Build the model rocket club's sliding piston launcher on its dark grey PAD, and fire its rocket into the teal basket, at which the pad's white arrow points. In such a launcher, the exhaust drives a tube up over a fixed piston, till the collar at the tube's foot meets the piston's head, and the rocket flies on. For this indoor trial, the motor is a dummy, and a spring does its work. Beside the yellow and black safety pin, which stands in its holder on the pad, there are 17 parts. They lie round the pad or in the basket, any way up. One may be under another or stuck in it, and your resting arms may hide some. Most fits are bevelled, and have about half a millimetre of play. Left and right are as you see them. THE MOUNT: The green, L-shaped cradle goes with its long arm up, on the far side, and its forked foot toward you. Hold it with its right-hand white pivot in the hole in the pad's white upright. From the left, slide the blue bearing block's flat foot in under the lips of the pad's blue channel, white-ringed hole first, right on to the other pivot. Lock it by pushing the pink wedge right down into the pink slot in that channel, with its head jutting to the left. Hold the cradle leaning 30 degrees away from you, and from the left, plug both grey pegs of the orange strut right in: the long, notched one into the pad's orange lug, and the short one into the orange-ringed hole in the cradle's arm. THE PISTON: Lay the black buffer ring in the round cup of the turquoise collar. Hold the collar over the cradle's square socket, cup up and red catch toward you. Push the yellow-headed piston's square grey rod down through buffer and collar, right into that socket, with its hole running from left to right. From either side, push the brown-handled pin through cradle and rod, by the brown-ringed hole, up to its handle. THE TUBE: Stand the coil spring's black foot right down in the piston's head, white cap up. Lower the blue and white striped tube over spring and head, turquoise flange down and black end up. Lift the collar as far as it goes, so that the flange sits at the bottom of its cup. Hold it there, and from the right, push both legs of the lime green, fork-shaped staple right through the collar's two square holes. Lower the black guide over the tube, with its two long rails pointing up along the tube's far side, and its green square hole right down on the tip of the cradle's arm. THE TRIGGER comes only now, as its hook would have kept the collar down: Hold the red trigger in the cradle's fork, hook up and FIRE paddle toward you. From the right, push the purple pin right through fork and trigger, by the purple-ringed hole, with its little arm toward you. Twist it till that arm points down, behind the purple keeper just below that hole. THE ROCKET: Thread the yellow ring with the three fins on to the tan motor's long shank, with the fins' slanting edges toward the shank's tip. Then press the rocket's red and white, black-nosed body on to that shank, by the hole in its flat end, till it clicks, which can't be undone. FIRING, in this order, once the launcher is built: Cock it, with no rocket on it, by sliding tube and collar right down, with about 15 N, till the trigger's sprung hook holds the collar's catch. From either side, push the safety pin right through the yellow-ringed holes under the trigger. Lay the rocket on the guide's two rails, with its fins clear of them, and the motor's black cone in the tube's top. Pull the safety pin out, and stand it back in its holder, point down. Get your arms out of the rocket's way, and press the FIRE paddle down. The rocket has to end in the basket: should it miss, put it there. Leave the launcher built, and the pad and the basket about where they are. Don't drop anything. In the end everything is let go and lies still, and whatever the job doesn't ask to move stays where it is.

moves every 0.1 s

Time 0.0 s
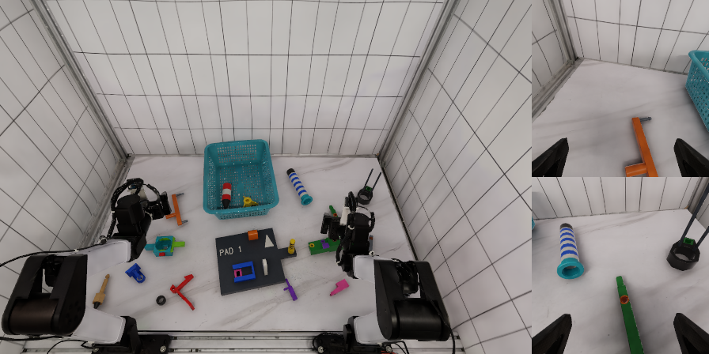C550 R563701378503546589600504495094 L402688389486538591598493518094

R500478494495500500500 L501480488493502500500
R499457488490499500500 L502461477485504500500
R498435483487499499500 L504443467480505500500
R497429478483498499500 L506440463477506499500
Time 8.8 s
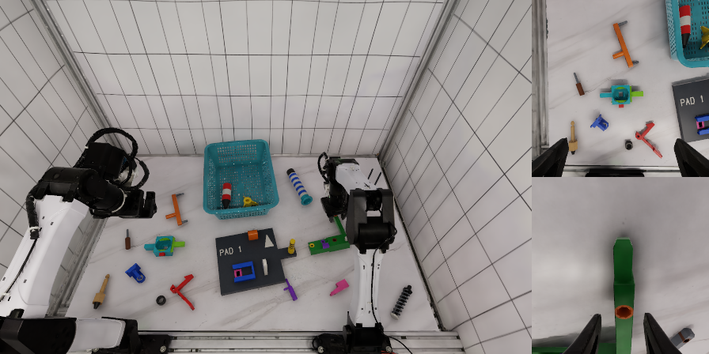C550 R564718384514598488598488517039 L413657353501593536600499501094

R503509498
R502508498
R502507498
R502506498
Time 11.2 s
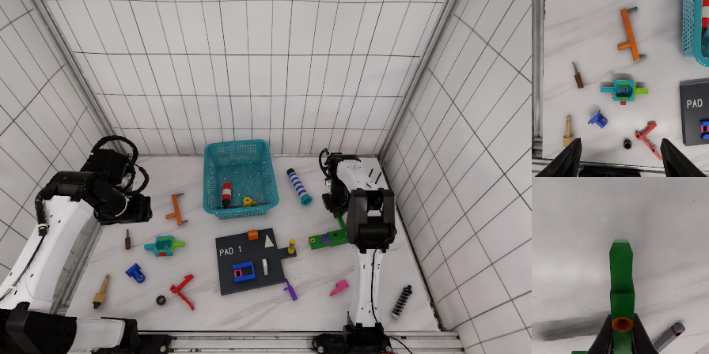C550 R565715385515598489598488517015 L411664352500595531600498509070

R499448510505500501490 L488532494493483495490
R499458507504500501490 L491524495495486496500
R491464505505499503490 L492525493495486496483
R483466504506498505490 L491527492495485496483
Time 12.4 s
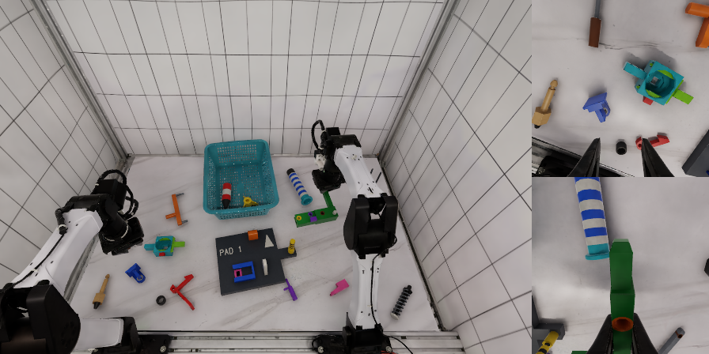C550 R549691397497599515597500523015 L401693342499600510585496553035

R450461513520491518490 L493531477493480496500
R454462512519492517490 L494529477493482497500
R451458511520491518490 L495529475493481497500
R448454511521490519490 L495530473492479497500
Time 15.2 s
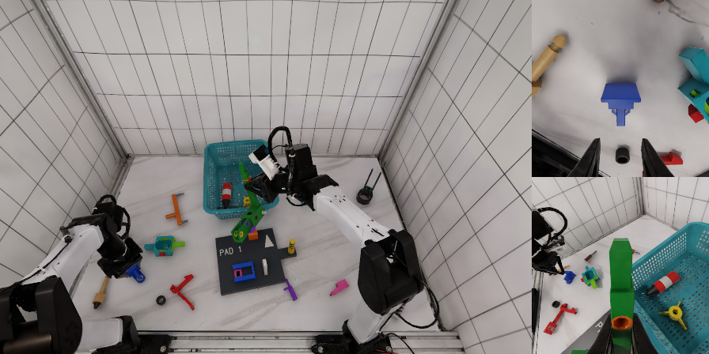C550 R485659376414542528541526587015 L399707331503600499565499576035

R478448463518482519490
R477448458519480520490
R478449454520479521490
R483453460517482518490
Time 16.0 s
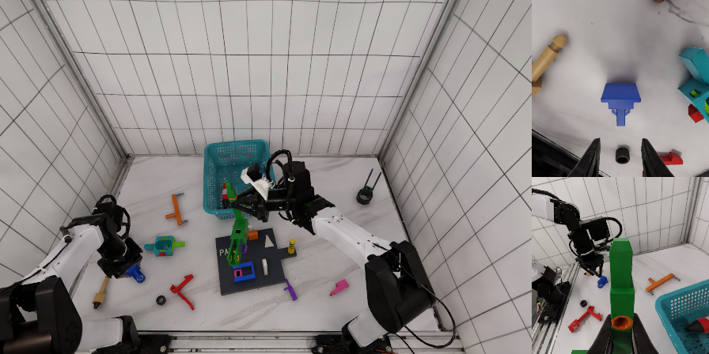C550 R477655358403522508512518598015 L399707331503600499565499576035

R493471451520479518490
R496472457518481516490
R498481458518481515490
R501486461519482515490
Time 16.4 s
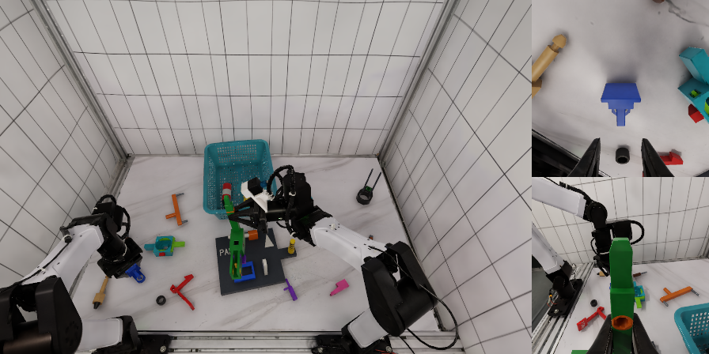C550 R476658348401512496497509600015 L399707331503600499565499576035

R503498460518483515490
R505506465516485513490
R505511472515487512490
R506516478513489510490
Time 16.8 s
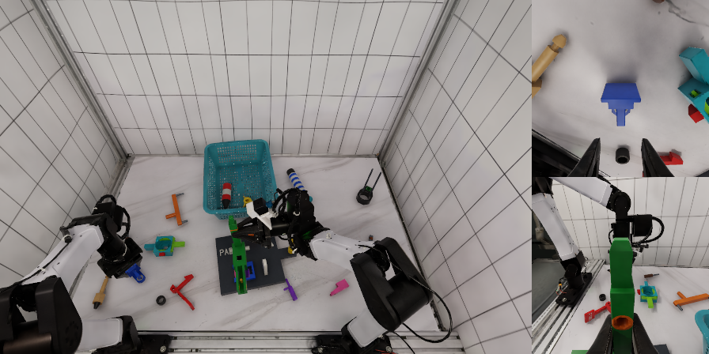C550 R478667340401507486486503599015 L399707331503600499565499576035

R505507483512491509490
R508507485511493508490
R510507485511495508490
R511512486509496507490
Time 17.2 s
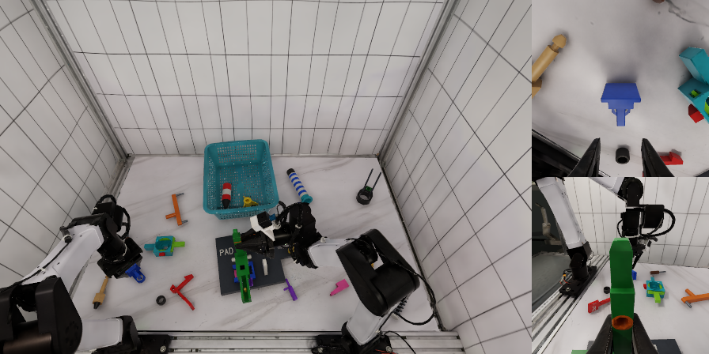C550 R480676337402505483483499598015 L399707331503600499565499576035

R510512488508496506490
R507500491509496506490
R508494491509496506490
R509493491509496506490
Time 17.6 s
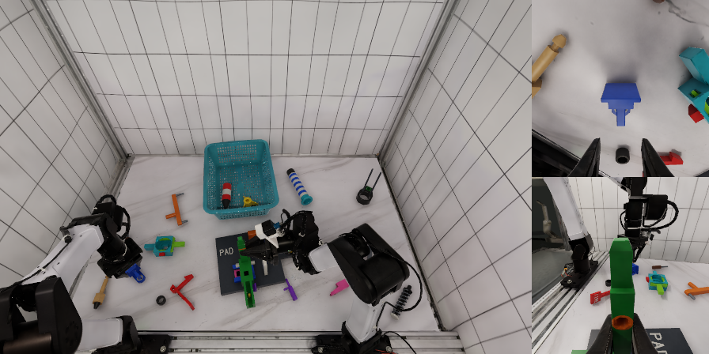C550 R482682335402504483483498598015 L399707331503600499565499576035

R509496490507496505490
R508498490506496504490
R507496491506496504490
R507495491506496504490
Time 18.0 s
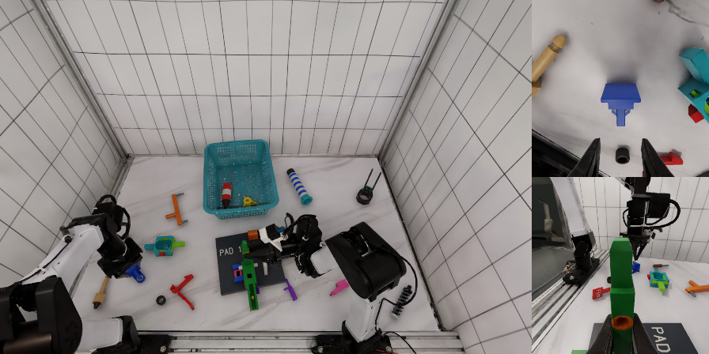C550 R485684334402503482482497598015 L399707331503600499565499576035

R507495492506497504490
R507496491505497503490
R505494492505497503490
R503492494505497503490
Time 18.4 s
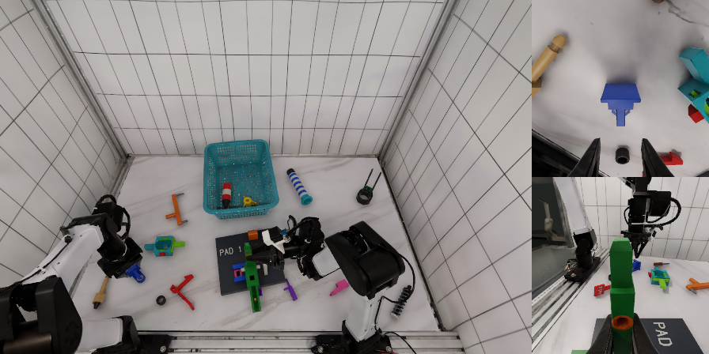C550 R486686334402503482482497598015 L399707331503600499565499576035

R501491494506497504490
R501491495505497504490
R501492494505497503490
R501491494504497503490
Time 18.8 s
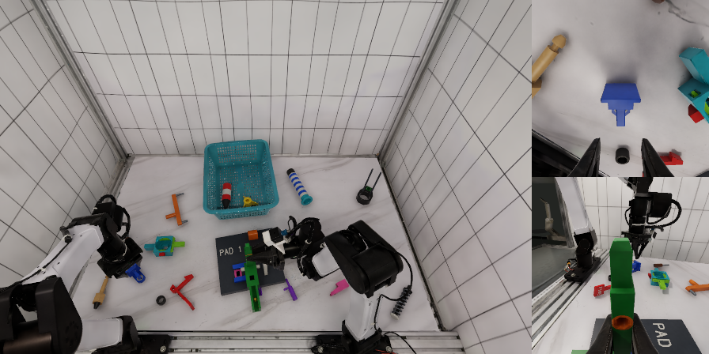C550 R486686333402502482482495598015 L399707331503600499565499576035

R501491495504497502490
R501492496503498502490
R500494498502499501490
R500494499
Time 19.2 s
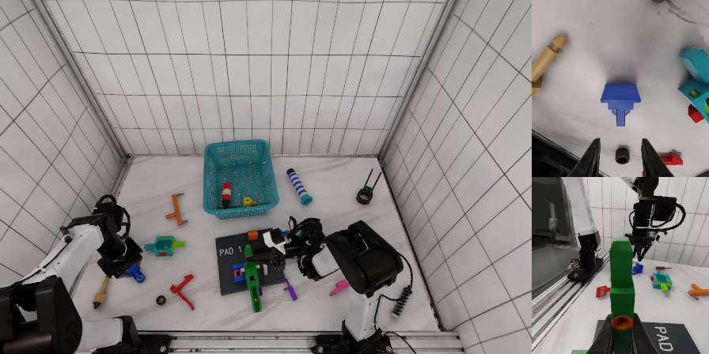C550 R487685332402501480479493598015 L399707331503600499565499576035

R500496500
R500497500
hold
hold
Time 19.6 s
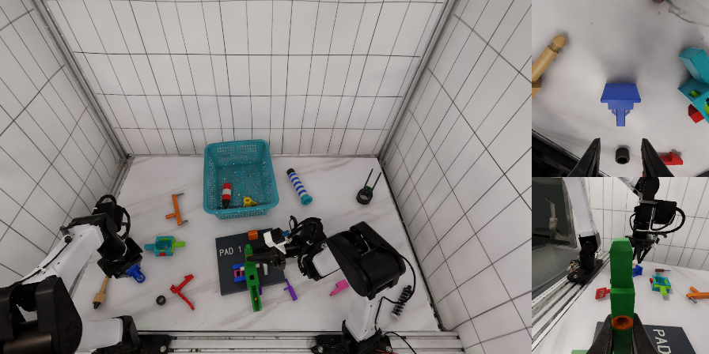C550 R487683332402501479479491597015 L399707331503600499565499576035

hold
hold
hold
hold
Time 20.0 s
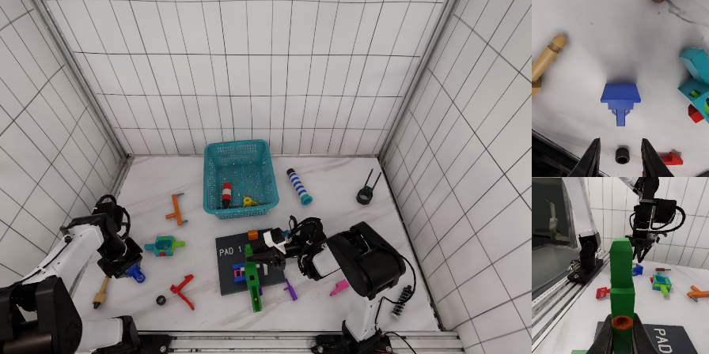C550 R487684332402501479479492598015 L399707331503600499565499576035

hold
hold
L500509500
L500517500499500499500
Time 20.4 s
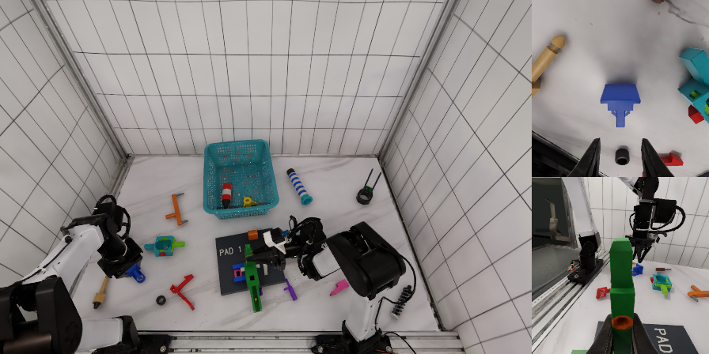C550 R487684332402501479479493598015 L399708331503600499565499576035

L500521499
L500516501
L499512504
L499510505
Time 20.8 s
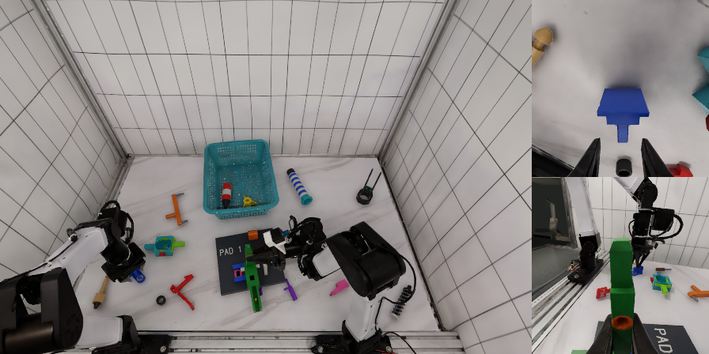C550 R487684332402501479479493598015 L399714330504600497565500576035

L499510503
L499510502
L499507502
L499507502
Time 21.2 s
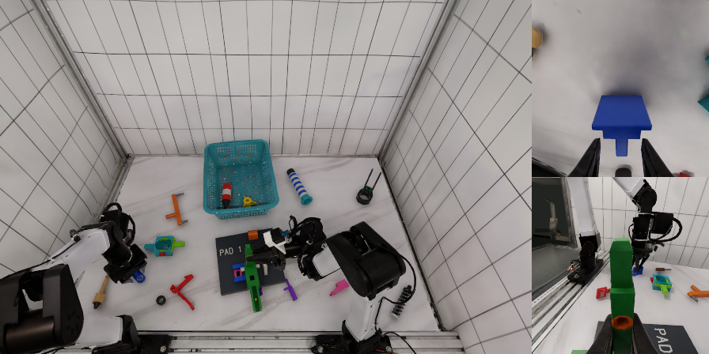C550 R487684332402501479479492598015 L399717331504600497565499576035

L499508502
L499507501
L499505501
L499502501
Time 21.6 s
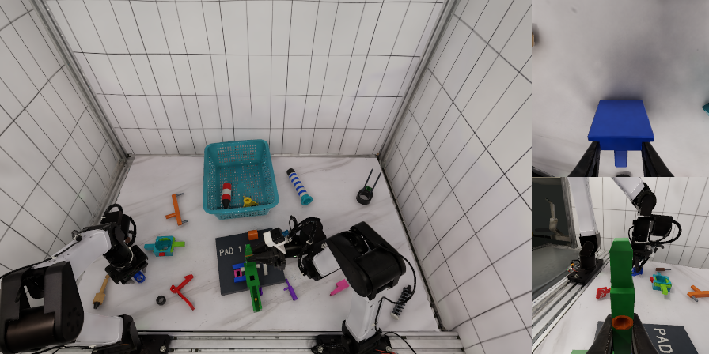C550 R487684332402501479479492598015 L399718331504600498565499576035

hold
hold
hold
L500501499500500500466
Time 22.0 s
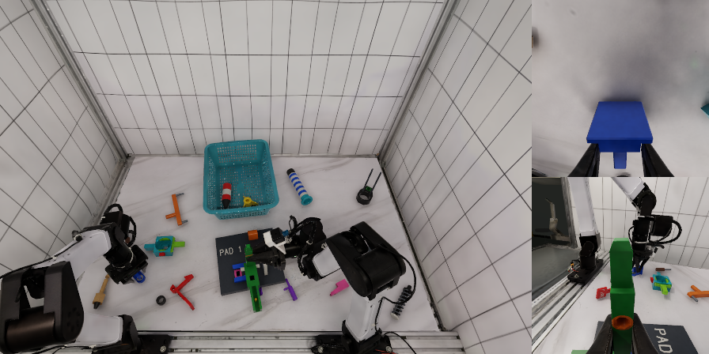C550 R487684332402501479479492598015 L399719331504600498565499576025

L500500499500500500466
L500500500500500500486
L499500500500500500492
L499500500500500500492
L500500500500500500492
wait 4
L500485500
L500469500
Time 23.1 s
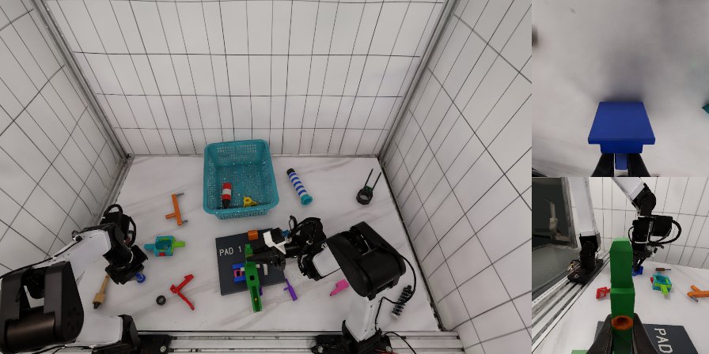C550 R487684332402501479479492598015 L399718330504600497565499576010

L500467498500491500492
L501470499501484501492
L503483493500478500492
L504490490499474500492
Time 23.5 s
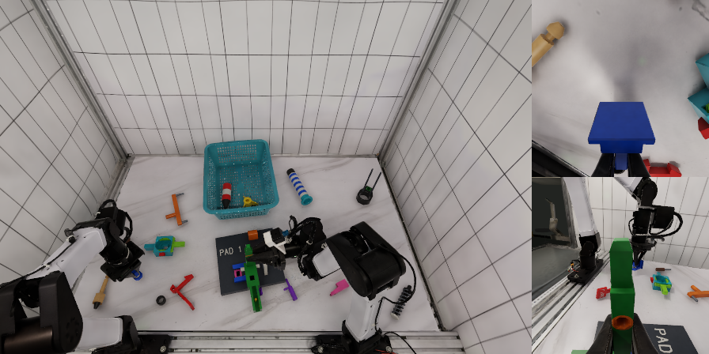C550 R487684332402501479479492598015 L399712330504600498555499584010

L504492493500473501492
L504493493500472501492
L504495491499471501492
L504497490499471500492
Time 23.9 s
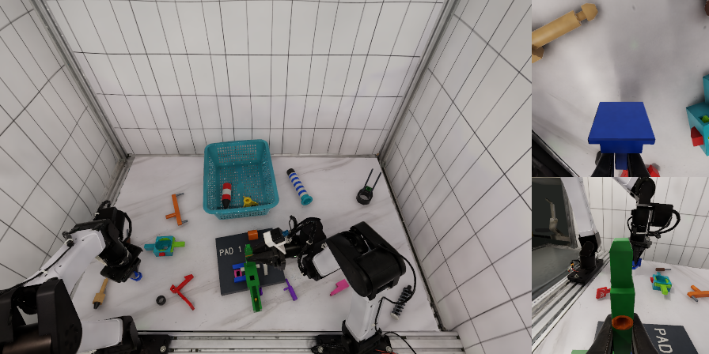C550 R487684332402501479479492598015 L399710329504600500531499595010

L504498490499471501492
L504498491500471501492
L504502493500478501492
L503505494500485501492
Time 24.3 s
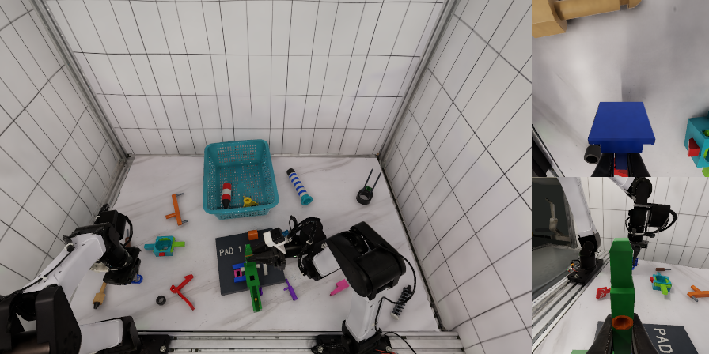C550 R487684332402501479479492598015 L400711326504600500508500600010

L502507497500490501492
L501507500501493501492
L500507502501495501492
L500508502501496501492
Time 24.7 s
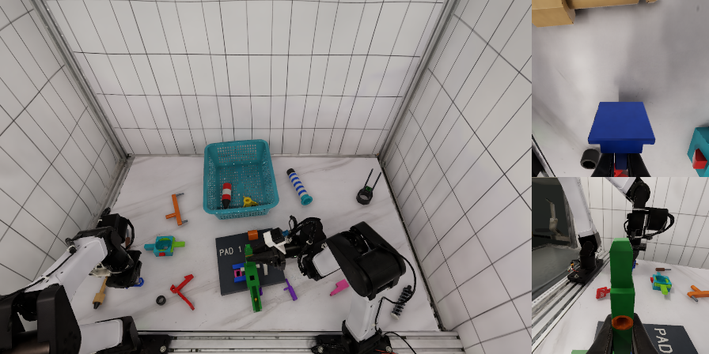C550 R487684332402501479479492598015 L401714325504600500502500600010

L500507501501497501492
L500504501
hold
hold
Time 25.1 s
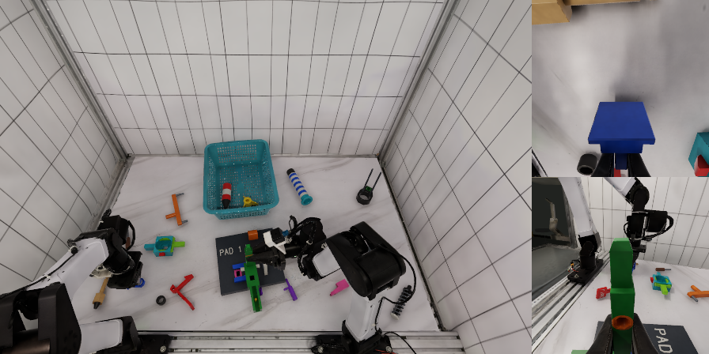C550 R487684332402501479479492598015 L401716326504600501501499600010

hold
hold
hold
L500503500
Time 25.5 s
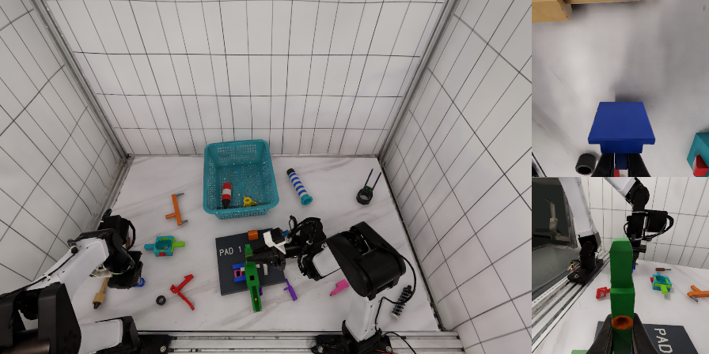C550 R487684332402501479479492598015 L401716326504600501500499600010

L500506500499499501492
L500506500
L500507500
L500508501500499500492
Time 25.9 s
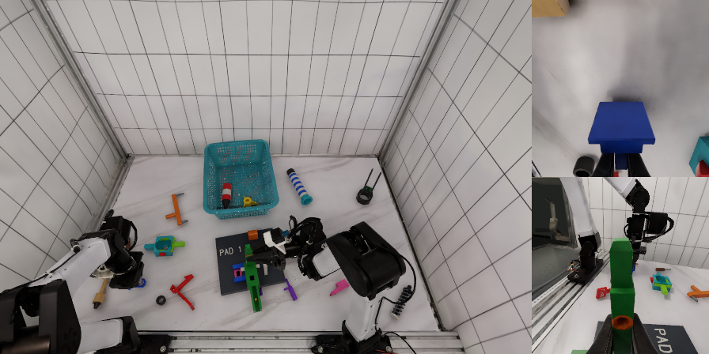C550 R487684332402501479479492598015 L401717326504600500499500600010

L500506500
L499504500
hold
hold
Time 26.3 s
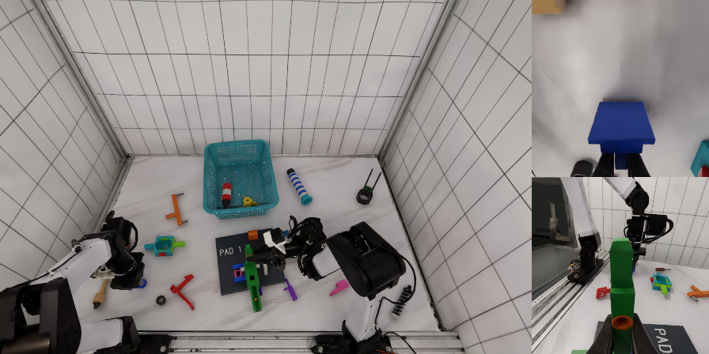C550 R487684332402501479479492598015 L401718326504600500499500600010

hold
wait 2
L501500499499499500524
L501500500500499501524
L500485500500498501519
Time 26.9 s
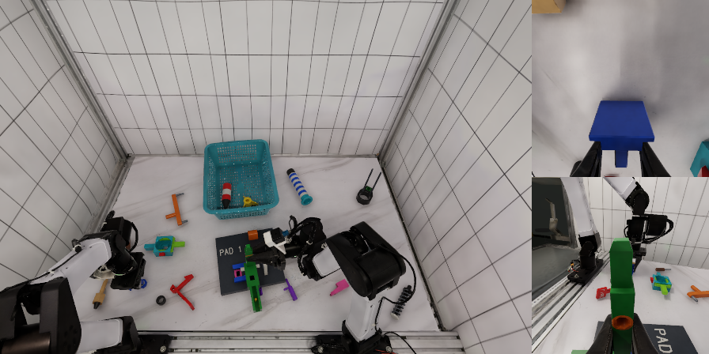C550 R487684332402501479479492598015 L401718326504600500498500600031

L500471500
L499467500500505501500
L499468502501512502500
L500481497499519502500
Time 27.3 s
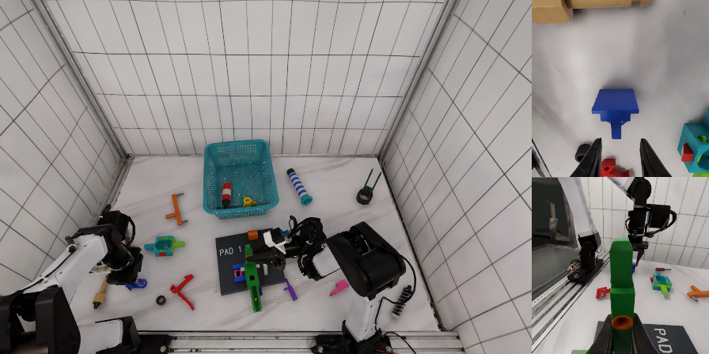C550 R487684332402501479479492598015 L401711327503600501502499600032

L501489495498525502500
L501491496499528503500
L500491499500529503500
L499491501501530503500
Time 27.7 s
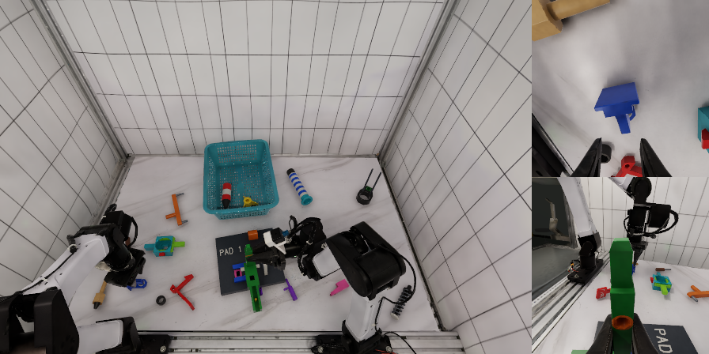C550 R487684332402501479479492598015 L402711325501600498525502597032

L499492502501530503500
L499492503501531503500
L499492503501531503500
L499492502500531503500
